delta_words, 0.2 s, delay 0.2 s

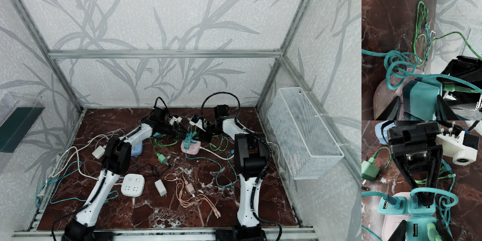R 77 815 580, -72 67 19, 32 7 95, 40. L 29 842 600, 94 33 -12, 33 -94 1, 47. Camera 902, 0 77 64, 100 0 0

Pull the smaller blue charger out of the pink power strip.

R left 3 up 20 away 4 tipaway 3 ccw 1 tipleft 2 close 14 L left 8 down 32 near 3 tipnear 3 ccw 2 tipleft 5 close 1
